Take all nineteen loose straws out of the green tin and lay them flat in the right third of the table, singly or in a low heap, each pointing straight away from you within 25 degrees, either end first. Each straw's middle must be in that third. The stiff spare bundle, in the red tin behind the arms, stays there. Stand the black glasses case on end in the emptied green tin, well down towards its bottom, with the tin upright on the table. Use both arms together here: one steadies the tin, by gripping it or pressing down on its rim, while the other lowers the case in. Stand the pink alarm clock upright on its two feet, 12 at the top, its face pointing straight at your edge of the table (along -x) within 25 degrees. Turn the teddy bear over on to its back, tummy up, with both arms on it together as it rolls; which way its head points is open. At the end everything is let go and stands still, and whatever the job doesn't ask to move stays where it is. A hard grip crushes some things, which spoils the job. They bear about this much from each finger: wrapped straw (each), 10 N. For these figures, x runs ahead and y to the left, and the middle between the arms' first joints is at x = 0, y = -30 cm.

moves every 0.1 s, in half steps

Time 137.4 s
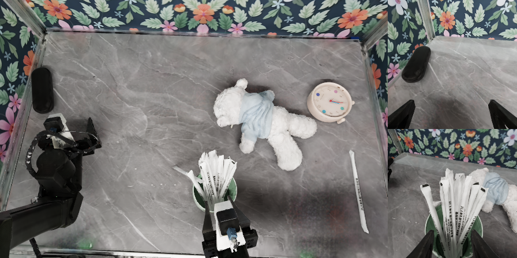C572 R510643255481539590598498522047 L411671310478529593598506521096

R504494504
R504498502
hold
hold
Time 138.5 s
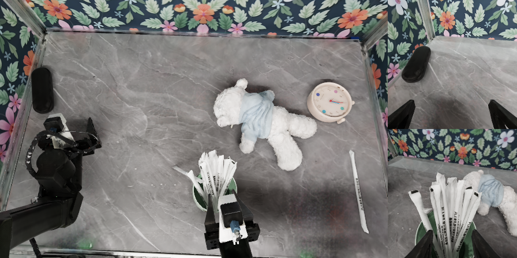C572 R512644259485537592599498517051 L411671310478529593598506521096

R477526551
R468524548498492500500
R464514542498490502500
R464508540498490504500
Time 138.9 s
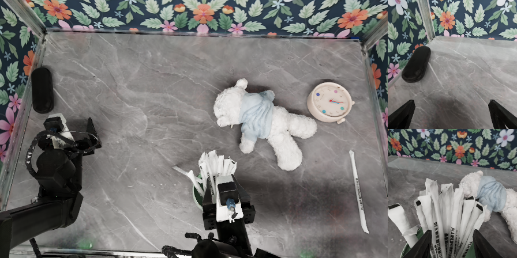C572 R511647268487537592599497515052 L411671310478529593598506521096

R466506540498490504500
R468506540498490502500
R468504540498490502500
R466504542496490502500
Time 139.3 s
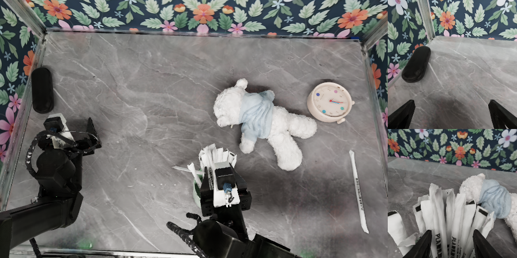C572 R511648274488538592599496515052 L411671310478529593598506521096

R466500534498490502500
R463494528498490504500
R467492512498490506495
R470494501498490506495
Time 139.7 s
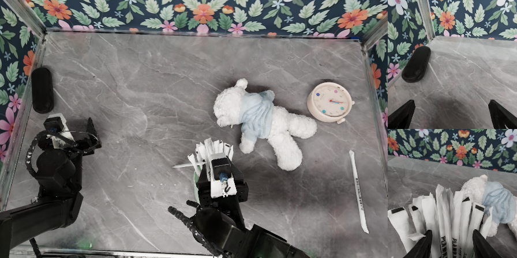C572 R509649278487538591599496516050 L411671310478529593598506521096

R472496495498492506495
R474496493498492504495
R476496493498494504495
R476496493498494504495
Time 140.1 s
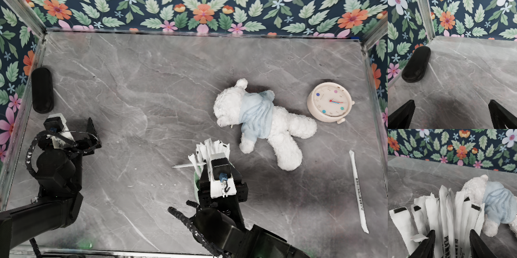C572 R509649278486538591599496516043 L411671310478529593598506521096

R478496493498494504495
R480496495498494504495
R480496495498494504495
R480496495498494504495
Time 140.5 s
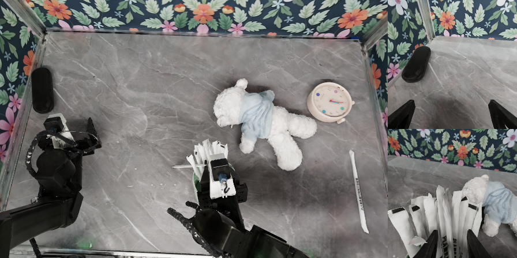C572 R509649277486538591599496517036 L411671310478529593598506521096

R480496495498494504495
R482496497498494504495
R484498499500496504495
R488500501500498502495
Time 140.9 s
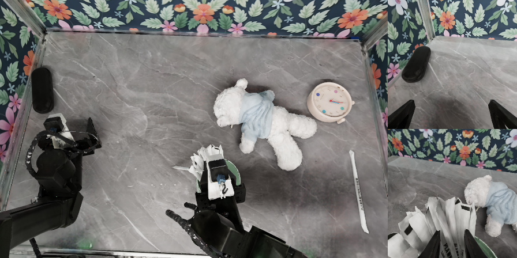C572 R507649277484539591598497518030 L411671310478529593598506521096

R492500500
R494498500
R498496500
hold
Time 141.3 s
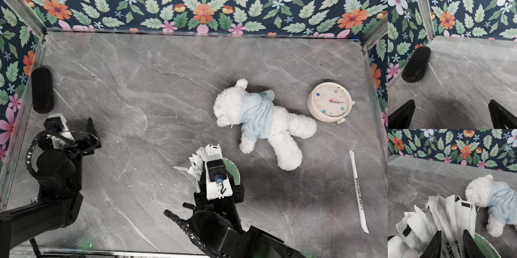C572 R506649277484539591598497519028 L411671310478529593598506521096

hold
R498498500500500502495
R500498500500500502495
R500498500500500500495
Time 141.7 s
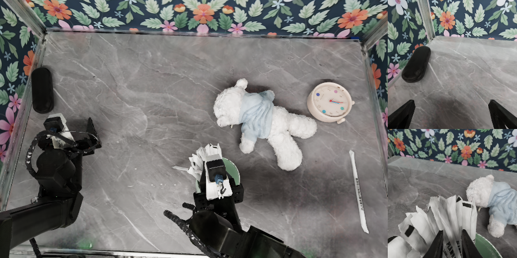C572 R506649277483539591598498519023 L411671310478529593598506521096

R502498500500500500495
R502500500500500500495
R502500500500500500495
R502500500500500500495
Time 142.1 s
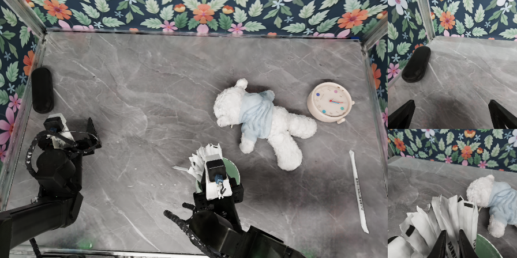C572 R506649277483539591598498519017 L411671310478529593598506521096

R502500500500500500495
R502500500500500500495
R502500500500500500495
R502500500500500500495
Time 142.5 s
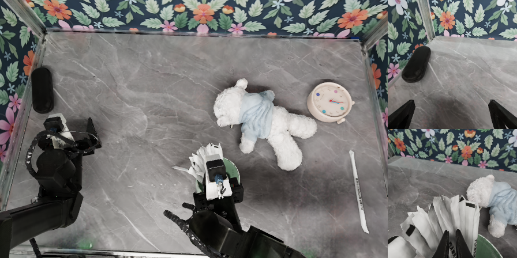C572 R506649277483539591598498519010 L411671310478529593598506521096

R502500500500500500495
R502500500500500500495
R502500500500500500495
R502500500500500500495
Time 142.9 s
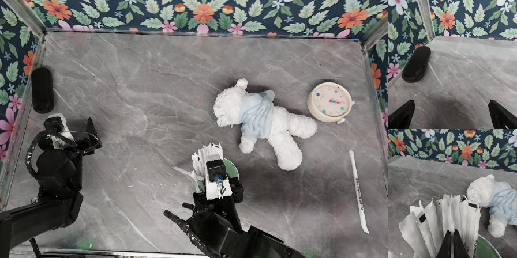C572 R506649277483539591598498519005 L411671310478529593598506521096

R502500500500500500495
R502500500500500500508
hold
hold
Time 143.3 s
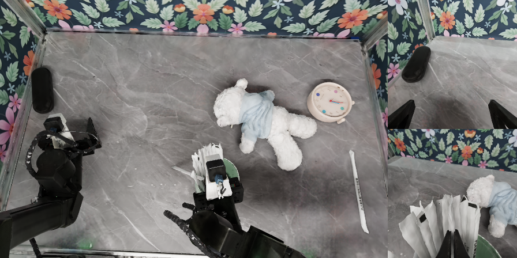C572 R506649277483539591598499519005 L411671310478529593598506521096

hold
hold
R502492502
R502484504
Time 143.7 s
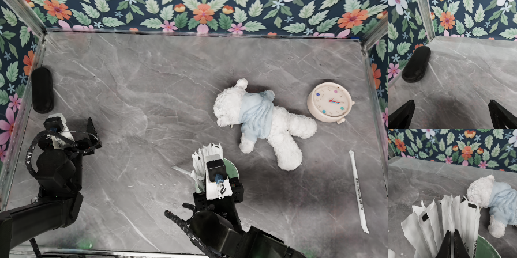C572 R506648277482538591598499519005 L411671310478529593598506521096

R502478504
R498474504
R498478506
R500486504
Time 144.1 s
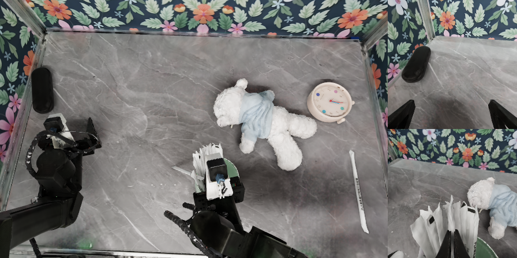C572 R506646277482538591598500520005 L411671310478529593598506521096

R502492504
R502494504
R500492504
R500492504
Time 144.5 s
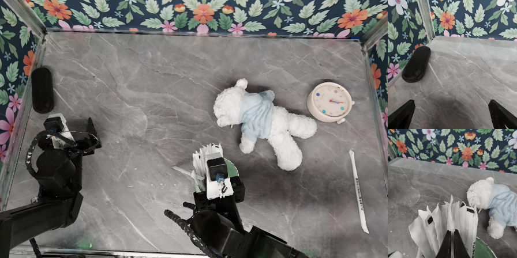C572 R506646277482539590598499520005 L411671310478529593598506521096

R500492502
R500496502
hold
hold
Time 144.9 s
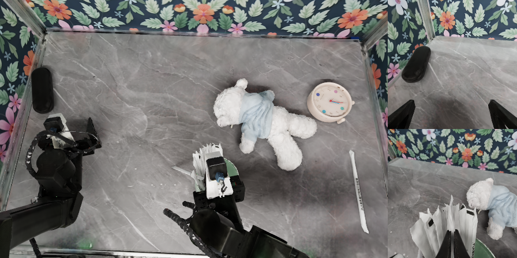C572 R506645277482539590598499520005 L411671310478529593598506521096

hold
R500490502
R500482504
R498458506
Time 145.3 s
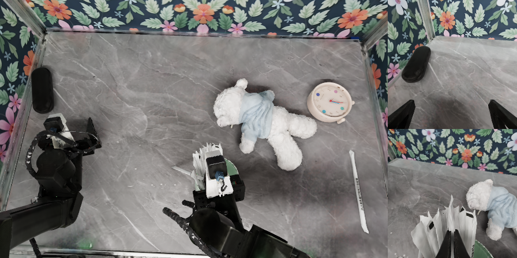C572 R506643278483539591598499519005 L411671310478529593598506521096

R498438508
R498416510
R501408512
R501410512498500494500
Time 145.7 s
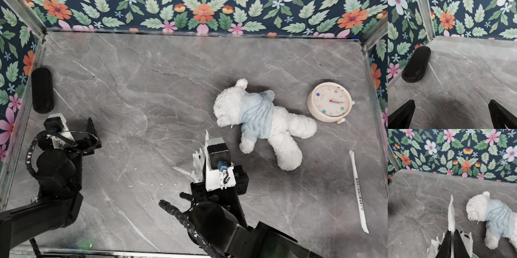C572 R504627280482536592598502519005 L411671310478529593598506521096

R502416510496498492500
R502422510494498490500
R500430510493498488500
R497436512491498486500
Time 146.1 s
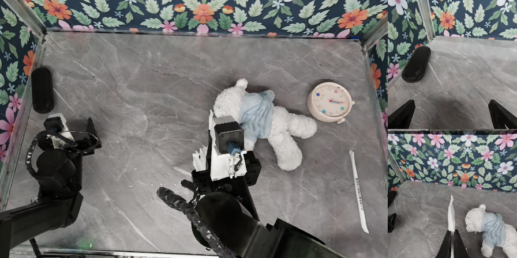C572 R505607283481533592598505518005 L411671310478529593598506521096

R493442512491498484500
R493452514489498485500
R493458512491498484500
R494480508491498484500
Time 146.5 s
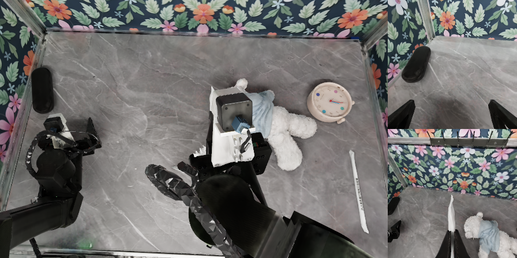C572 R505592285482534592598504518005 L411671310478529593598506521096

R492500506491496486500
R492520504491496486500
R488528505491498488500
R486528505494498490500
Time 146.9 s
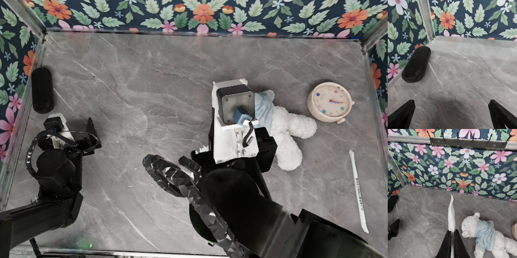C572 R505590285483536592598501518005 L411671310478529593598506521096

R486524505494498492500
R486522505496498494500
R486520505
R486518505
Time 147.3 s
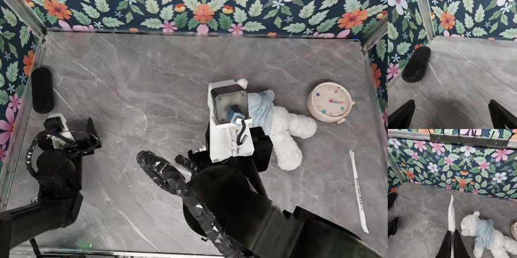C572 R505592285483538591598499519005 L411671310478529593598506521096

R490514502
R496508502
hold
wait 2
R510502500500500500509
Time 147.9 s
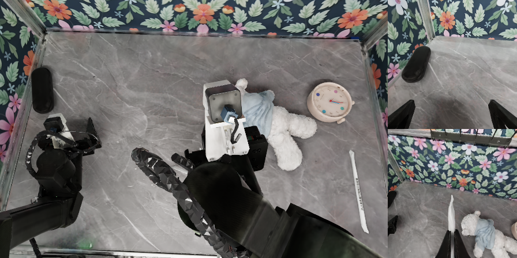C572 R504593286483539591598498519006 L411671310478529593598506521096

R520500499
R550498498
R580488492
R617488484504500508500
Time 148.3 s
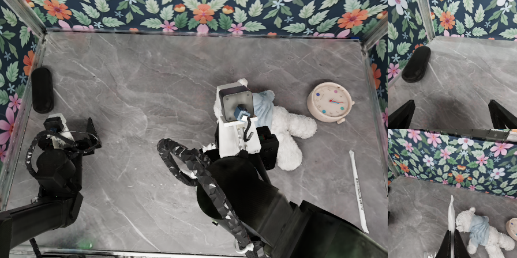C572 R511597286485541590598496518006 L411671310478529593598506521096

R635490479506498508500
R641508475504496508500
R635522475504494506500
R625538474500492504500
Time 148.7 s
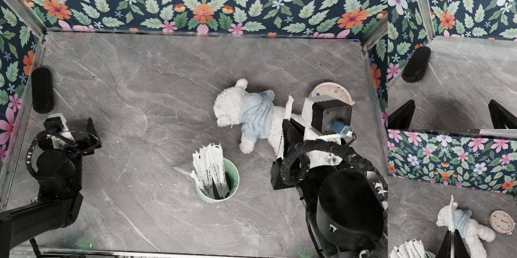C572 R538601283489540591599498513006 L411671310478529593598506521096

R617550474498490502500
R609556473486488503500
R601564471476488501500
R593576469464486502500
